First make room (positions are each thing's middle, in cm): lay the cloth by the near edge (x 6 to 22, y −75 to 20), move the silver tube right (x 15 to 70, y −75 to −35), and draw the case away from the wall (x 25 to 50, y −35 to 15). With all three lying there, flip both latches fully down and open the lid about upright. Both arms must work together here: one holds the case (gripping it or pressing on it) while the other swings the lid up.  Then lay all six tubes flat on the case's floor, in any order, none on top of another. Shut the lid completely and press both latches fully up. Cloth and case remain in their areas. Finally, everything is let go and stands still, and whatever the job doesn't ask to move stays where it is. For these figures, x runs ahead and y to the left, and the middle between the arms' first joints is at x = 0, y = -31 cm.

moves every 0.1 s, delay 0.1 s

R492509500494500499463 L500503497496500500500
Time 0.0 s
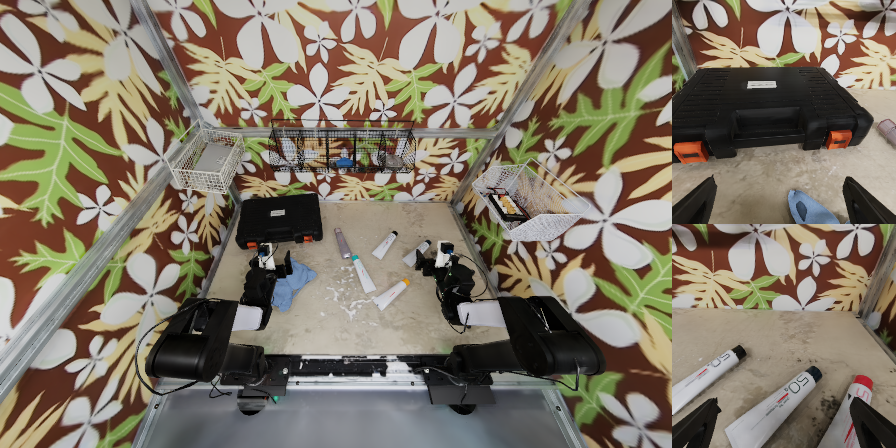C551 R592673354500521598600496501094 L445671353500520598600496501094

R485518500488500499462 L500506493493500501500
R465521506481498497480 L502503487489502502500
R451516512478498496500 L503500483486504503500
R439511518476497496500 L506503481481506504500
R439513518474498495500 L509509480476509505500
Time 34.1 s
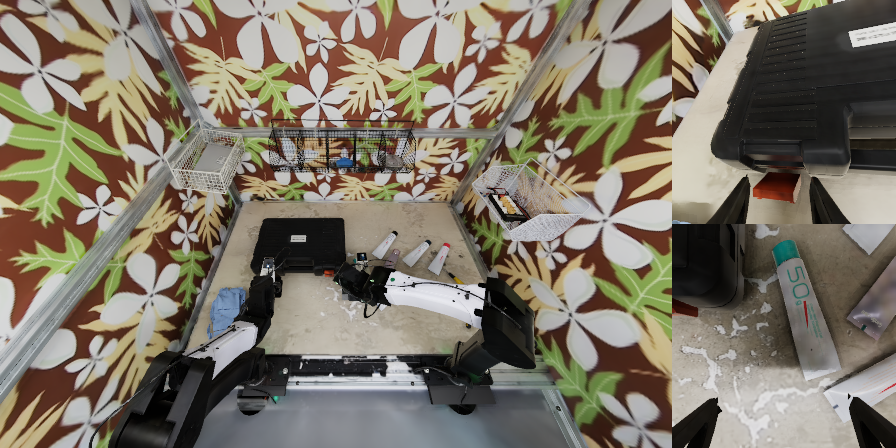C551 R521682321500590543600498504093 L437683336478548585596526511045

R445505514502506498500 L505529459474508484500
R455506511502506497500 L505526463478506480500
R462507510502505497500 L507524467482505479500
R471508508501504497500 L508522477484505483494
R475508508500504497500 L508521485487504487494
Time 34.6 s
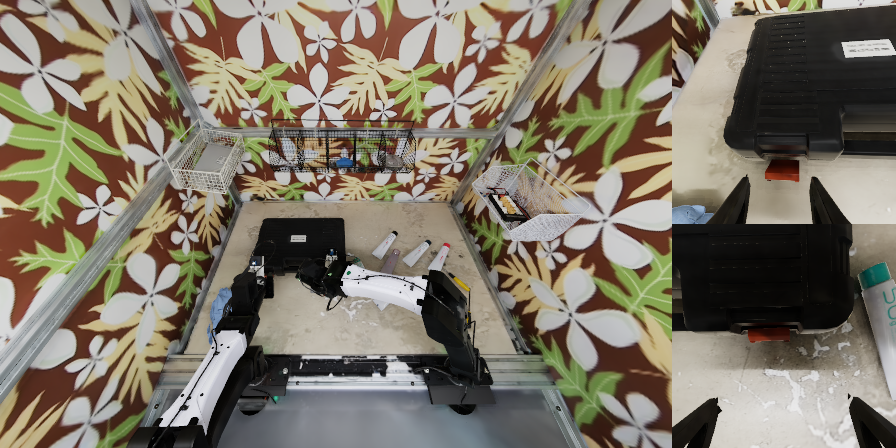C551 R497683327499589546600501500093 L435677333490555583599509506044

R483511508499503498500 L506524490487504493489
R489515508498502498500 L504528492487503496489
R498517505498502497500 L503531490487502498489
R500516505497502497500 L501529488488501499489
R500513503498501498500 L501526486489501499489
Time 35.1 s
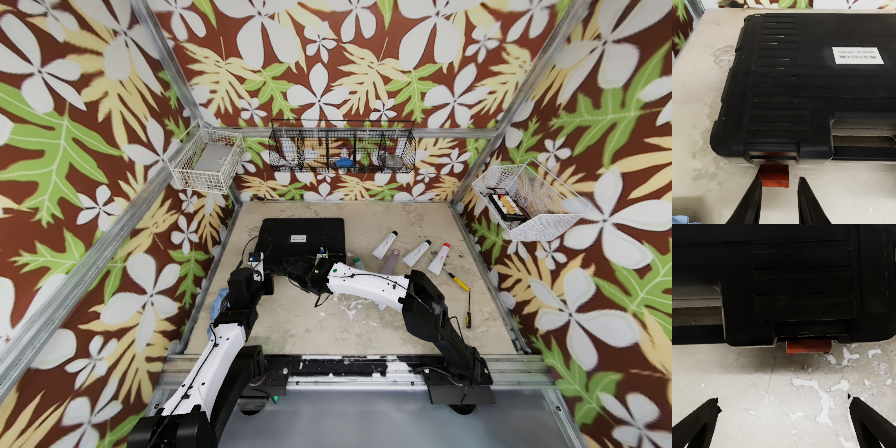C551 R490685329500589545600500499093 L437677335496558581600501504025

R500510503 L501523486490501499489
R500508502 L501524485489501500490
R500509502 L501525484489502500492
R500509502 L501525483489502500500
R500509502 L500526483489502500500
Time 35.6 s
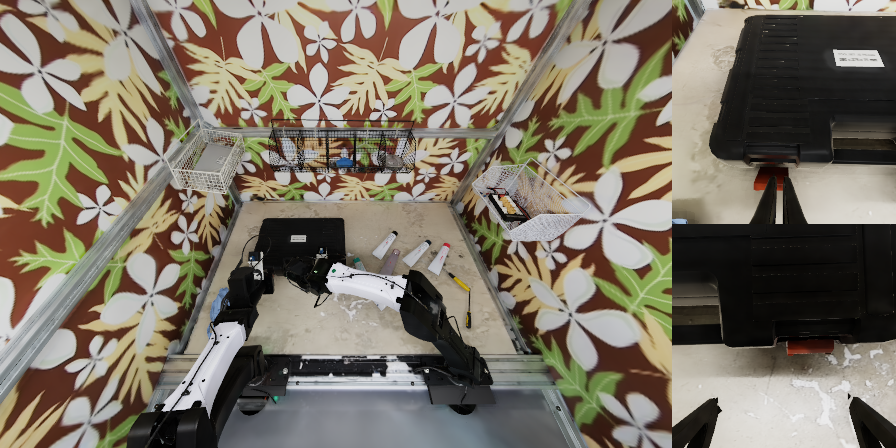C551 R490685329501589545600500499093 L437677336496558582600500504005

R500508502 L501526483489501500500
R500505502 L501524484489501500500
R500502502 L501522486491501500500
L501516490493501500500
L500509494496501500500
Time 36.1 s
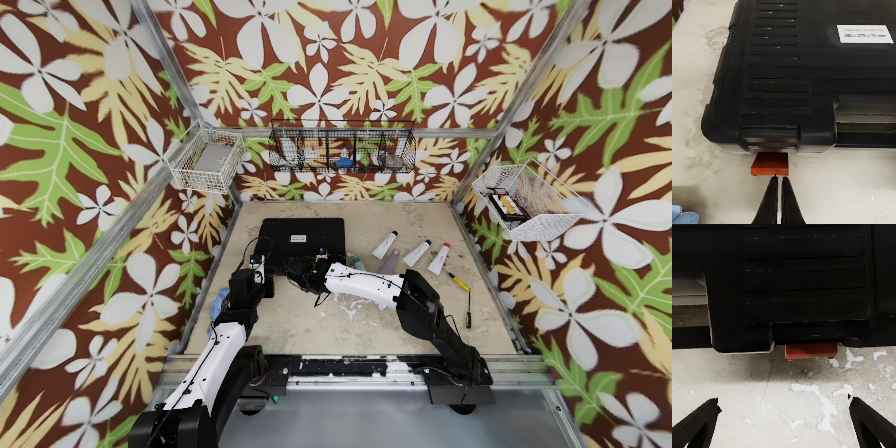C551 R490688330502590544600499499093 L437682332497564577600500503004

L500502498
hold
L500498501
L500497502
L500497502
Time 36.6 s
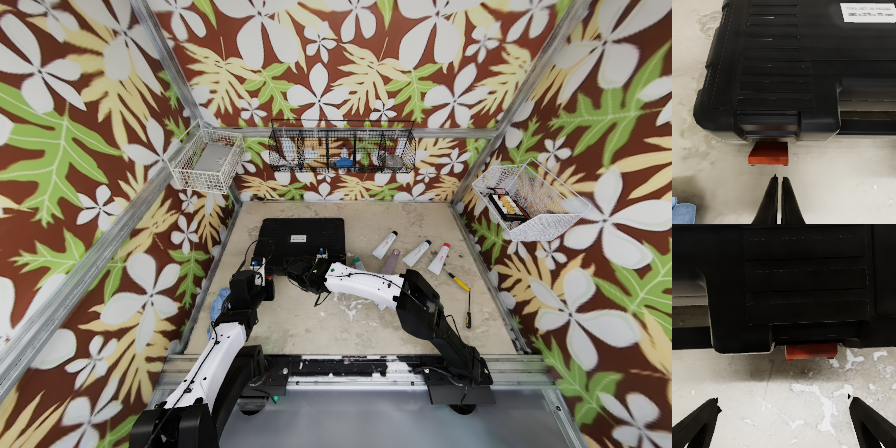C551 R490688330502590544600499498093 L437684331498566575600500502004

L500497502
L500497502
L500497502
L500497502
L500497502
L500497502
L500497502
L500497502
L500497502
R498503505501501500500 L500498502
R497507510502502501500 L500497502
R496512515503502500500 L500498501
R497517518503503499500
R498515518503502499500
R499510517503501499500
R500504516503501499500
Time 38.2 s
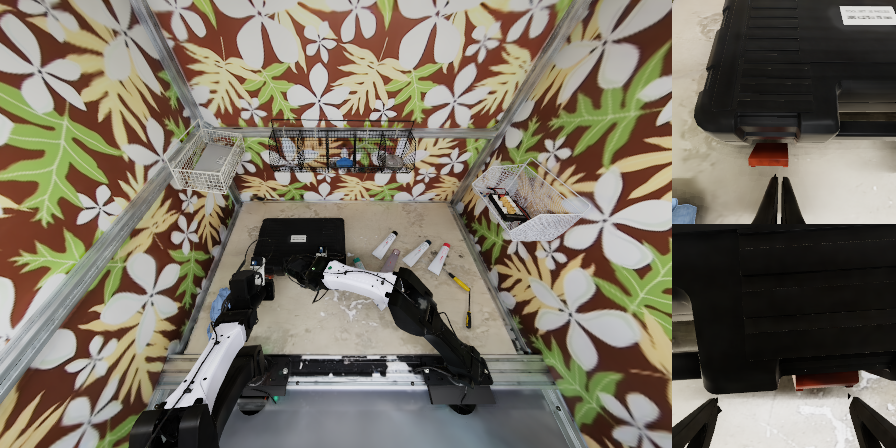C551 R489693334503590544600499495093 L437684331498566575600500502004

R499501515503500499500
R499501512503499499500
R501502509503499498500
R501502506502499498500
R500502505502499498500
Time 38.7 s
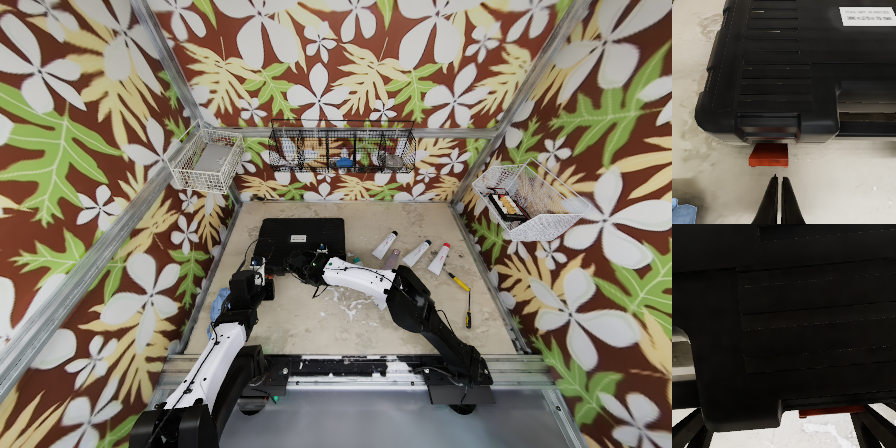C551 R489693338502589545600501494093 L437683331498566575600500502004

R501502505502499498500
R502502505503499498500
R503502505503499499500
R504502505503499498500
R505502505503499498500
R506500505502499498500
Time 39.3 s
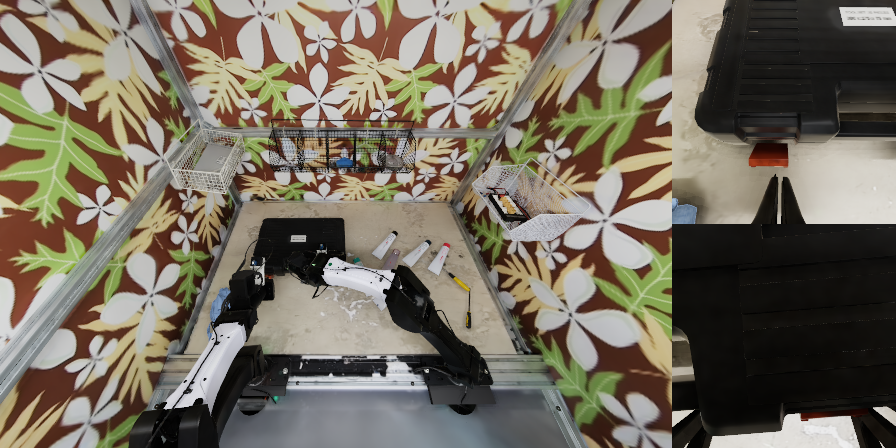C551 R488693338502589545600501494093 L437683331498566575600500502004

R506500505502499498500
R506499505502500498500
R506499505502500498469
R506499505502500498469
R503499505503499500479
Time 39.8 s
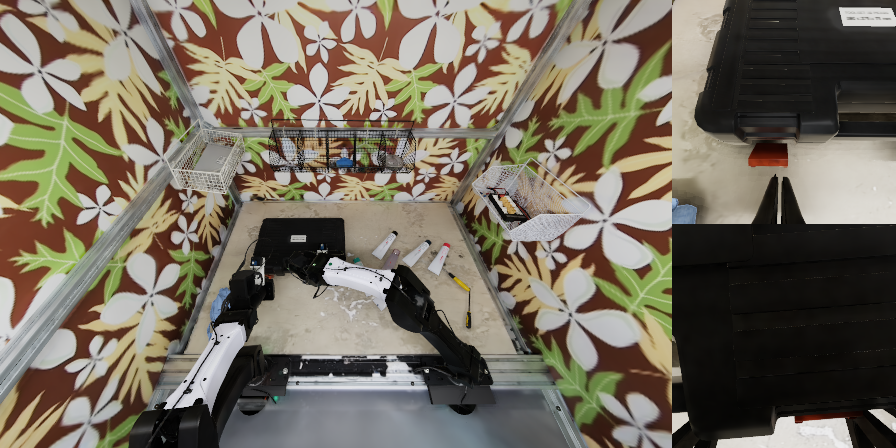C551 R489693338503590544600499495085 L437683331498566575600500502004

R503499505503500500478
R503499505503500500478
R503499505
R503499505
R503499505
R503499505
R503499505
R503499505
R503499505
R503499505
R503499505
R503499505
R500496505511502502490
R497493506520505504490
R498493505528508504490
R500493505532512504490
R502493504533514504490
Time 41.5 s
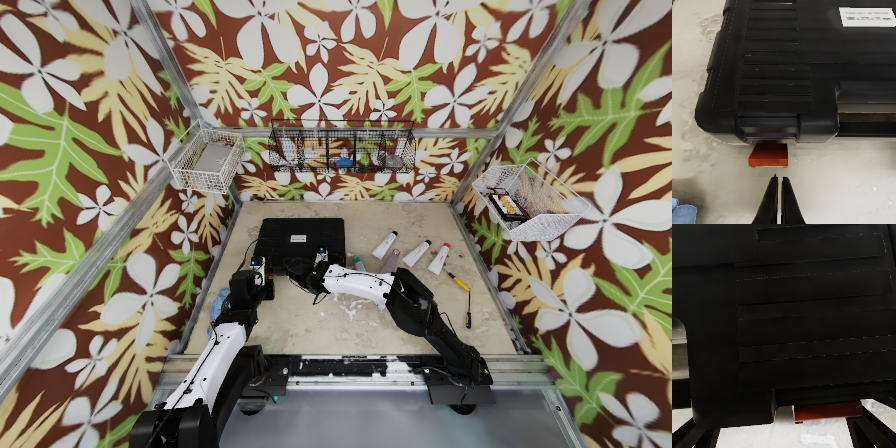C551 R489694338504582557600500494085 L437683331498566575600500502004

R504494502534515505490
R505495501534515505490
R505496499534516504490
R504498500531515504490
R505500500527513504490
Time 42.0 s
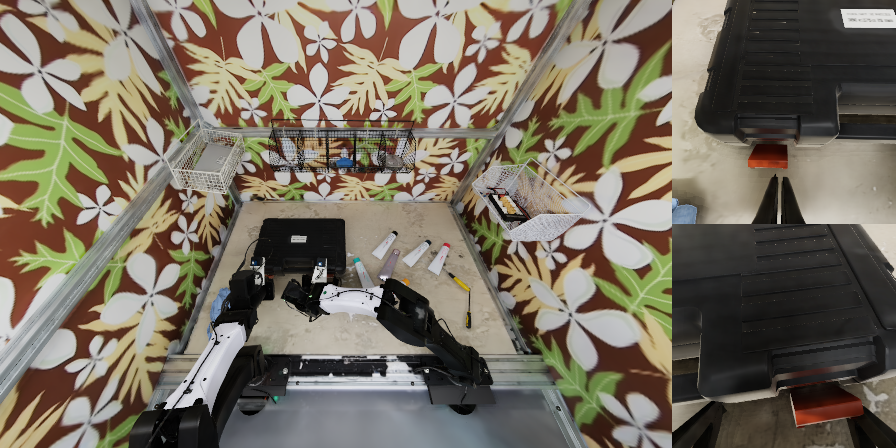C551 R489694336511559580599501486087 L437683331498566575600500502004

R505500502519510504490
R505501503512508505490
R504501502508506505490
R504501502507506505490
R504502502506506505514
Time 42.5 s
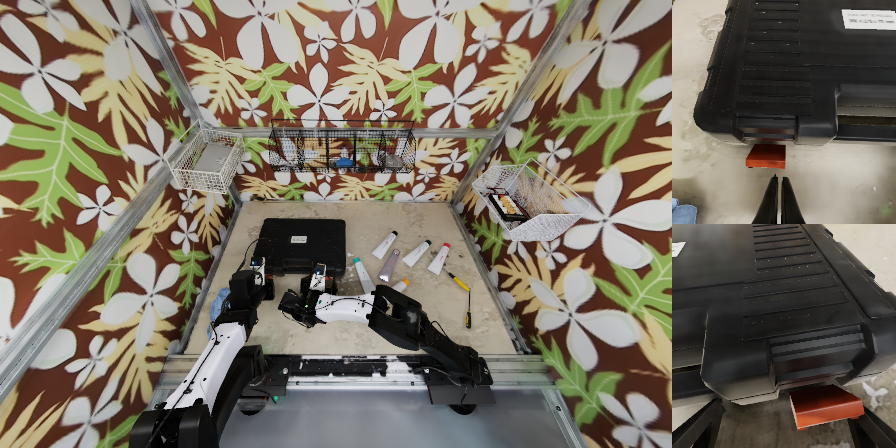C551 R489695336514548586598502483087 L437683331498566575600500502004

R504503501505505505508
R503500495499502504507
R502495490492497500500
R500487484486490499500
R499479478481484498500
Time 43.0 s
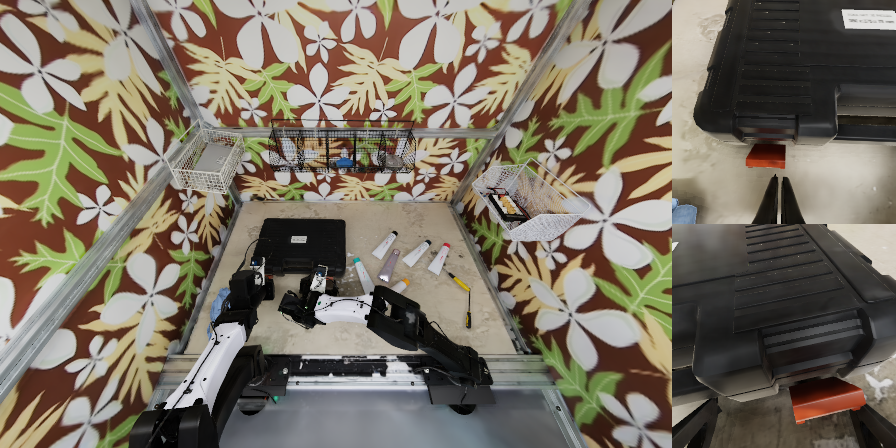C551 R489697334514550586598507480093 L437683331498566575600500502004

R499467480484476497500
R498460485489470497500
R502466489492470496500
R504472493494471496500
R508478499497479497500
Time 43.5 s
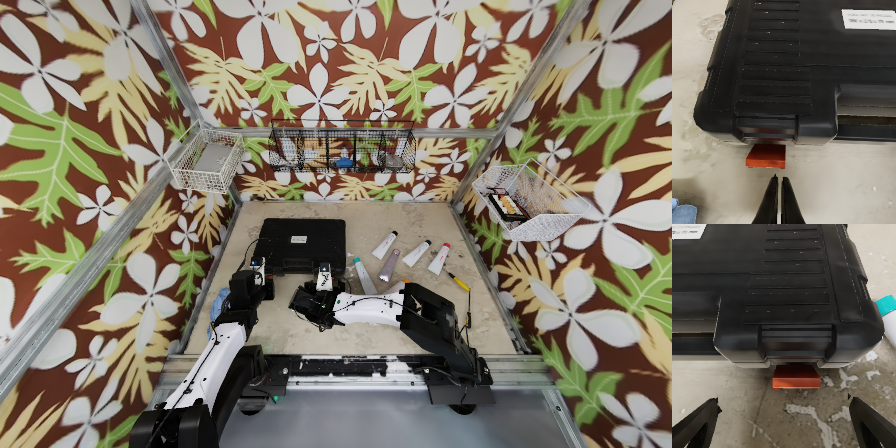C551 R493688329497563578600502503093 L437683331498566575600500502004

R513482502499485498500
R510486507500490500460
R508489510500493500460
R504490509500494501460
R502490505501495501460
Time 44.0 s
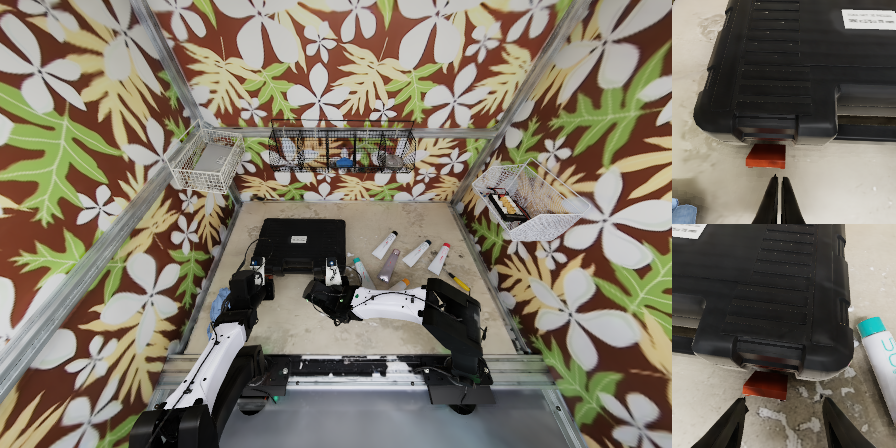C551 R499686332491565576599498513050 L437683331498566575600500502004

R499489500501495501463
R497488499501495502482
R497487499501495502500
R497488498500495502500
R498488498500496502500
